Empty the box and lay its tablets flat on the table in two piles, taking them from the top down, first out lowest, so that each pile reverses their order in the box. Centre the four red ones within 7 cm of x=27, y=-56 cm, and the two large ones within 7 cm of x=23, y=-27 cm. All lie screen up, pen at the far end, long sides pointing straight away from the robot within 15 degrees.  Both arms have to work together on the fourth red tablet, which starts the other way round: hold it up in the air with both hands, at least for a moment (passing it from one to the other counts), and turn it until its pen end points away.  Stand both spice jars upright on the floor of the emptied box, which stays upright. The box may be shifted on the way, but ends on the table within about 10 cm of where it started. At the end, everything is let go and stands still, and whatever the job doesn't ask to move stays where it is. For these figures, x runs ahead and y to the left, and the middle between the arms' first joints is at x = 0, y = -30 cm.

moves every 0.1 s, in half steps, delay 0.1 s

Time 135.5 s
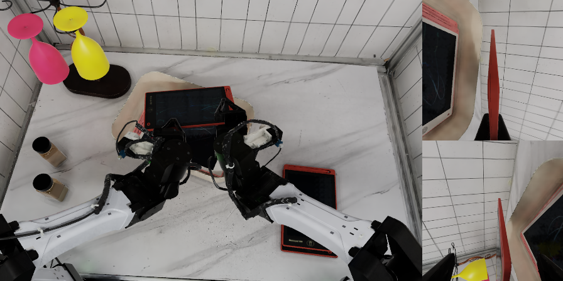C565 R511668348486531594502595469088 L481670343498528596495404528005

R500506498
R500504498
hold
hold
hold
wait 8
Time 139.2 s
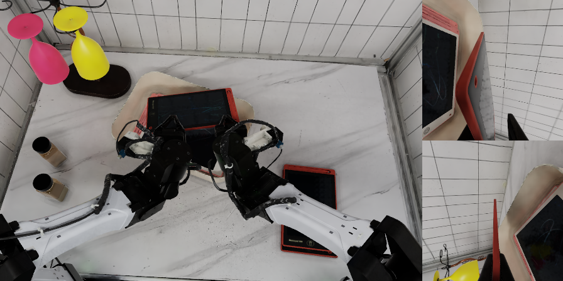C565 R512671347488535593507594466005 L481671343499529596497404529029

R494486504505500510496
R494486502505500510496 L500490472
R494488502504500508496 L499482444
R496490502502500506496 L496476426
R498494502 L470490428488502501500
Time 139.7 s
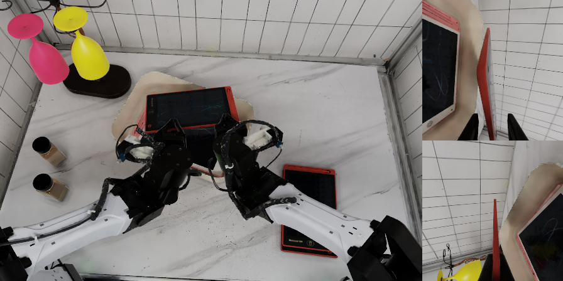C565 R511670348487533594504595468005 L482668337502528596496404528029

L444516437474504506500
R526496498500486502496 L431540448464508508500
R556494497498472500496 L433556456459512510500
R570494492498468500496 L450560465461512510500
R571486488500462498496 L456564463461516510500
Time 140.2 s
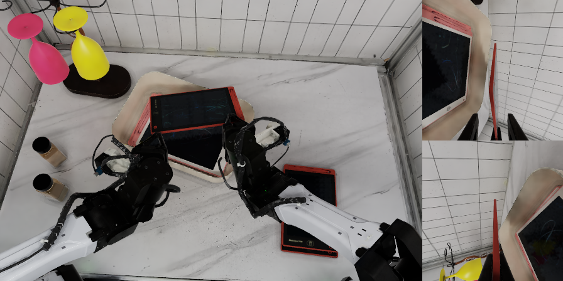C565 R521670349482534592504594466005 L471667328505540591498409541029

R557486485502452498496 L458562460458518508500
R541496480500450496496 L458554462462516508500
R543500477498448494496 L460548462462520508500
R545502473496444494496 L460552458460522508500
R536508468494446494496 L462548462464520508500
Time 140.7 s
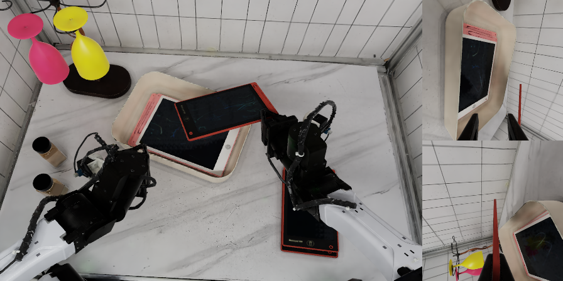C565 R539666349461533586510594468005 L460674323510559580504420559029

R542518458491444490496 L461550456462522508500
R539528450487440487496 L459554452460526508500
R525528448487446487496 L463548458464522508500
R529524444485446485496 L482534465474518506500
R533514442487442485496 L502524474482516503500
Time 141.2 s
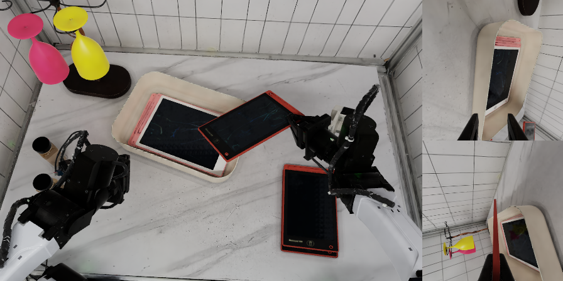C565 R551670345447541574522591465005 L452680319513572568510431571029

R519508449489448489496 L507514482490510503500
R531520446485448487496 L505510490494506502500
R532540436479444485496 L502506494
R521540441479452491496 L500506494
R530538432477450491496 L500504496
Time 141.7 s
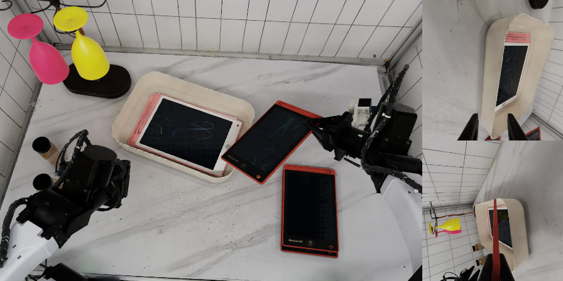C565 R565670341437552558542585470005 L453681317516575565514434573029

R530536424475446491496 L500504498
R518526433478452497496
R526528424478452497496
R527528414474448498496
R516518425476454501496
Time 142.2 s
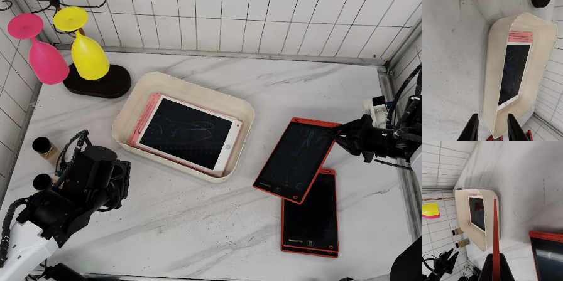C565 R575674337433563540558578475005 L453681317516575564514434574029

R524526422474454502496
R525534412472452502496
R516528423472460504496
R500542430475466510496
R482544435477472515496
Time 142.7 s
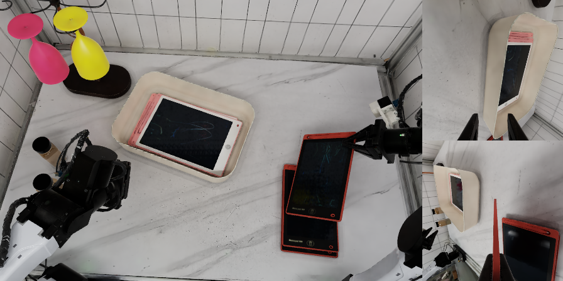C565 R586681331432570522569571486005 L453681317516575564515434574029

R477544447479476519496
R475536453481482519496
R473530455479486521496
R471524456479488521496
R471526456479490521496
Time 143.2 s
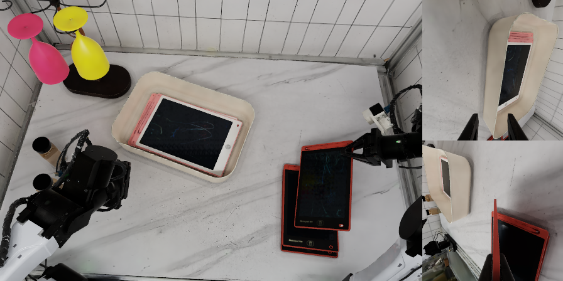C565 R586688330430569515569572493005 L453681317516575564515434574029

R471524458479492521496
R473522457479494521496
R476520461481494519496
R476524463481492519496
R476524465483492519496
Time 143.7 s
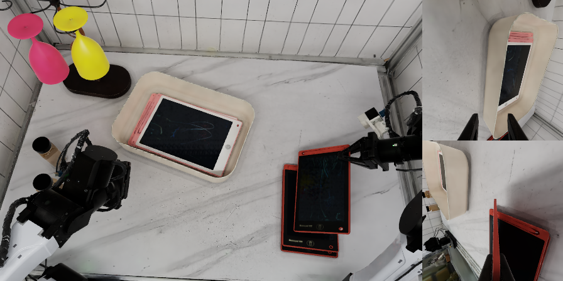C565 R585691329427568512567574491005 L453681317516575564515434574029

R478520467485492517496
R480514469487492515496
R480510469489492513496
R480510469489492513496
R480510469489492513496
R482510469489492513496
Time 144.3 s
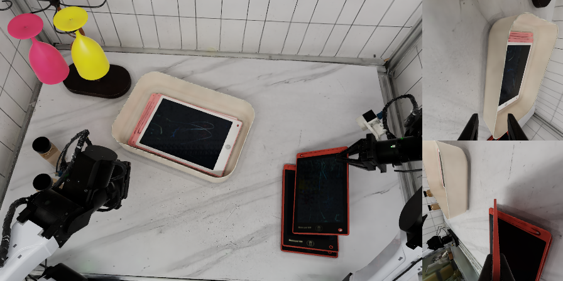C565 R584692328426566511566575491005 L453681317516575564515434574029

R482508473489494511496
R487502479490496509496
R491496484494498506496
R493494490494500504496
R496494492494502504496
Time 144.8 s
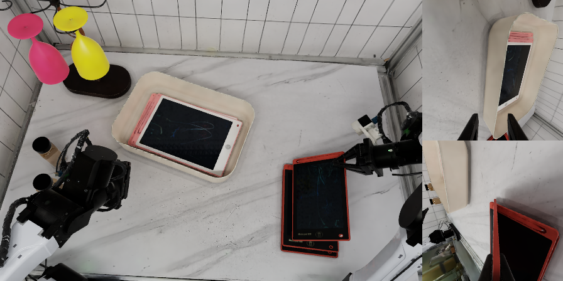C565 R583694325423564506563577493005 L453681317516575564515434574029

R496494494494504502496
R496494494494504502496
R498494496494504502496
R498494498494504502496
R498494498496504502496
